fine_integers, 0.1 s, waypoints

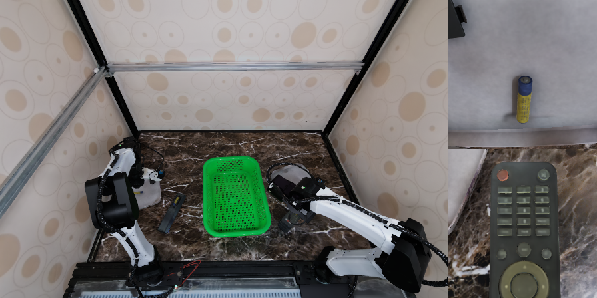R 209 -245 152, 38 -43 -82, -76 -64 -1, 73. L 338 436 96, 4 23 -97, -98 -17 -8, 25. Camera -129 65 881, 65 -1 -76, -1 -100 1
20892,-24491,15247,25269,-11805,7986,7315,33770,43594,9618,-22500,18863,1715,2465

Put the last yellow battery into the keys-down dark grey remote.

20865,-24480,15229,25234,-11731,7979,7308,34303,44407,8848,-22263,19178,1971,2540
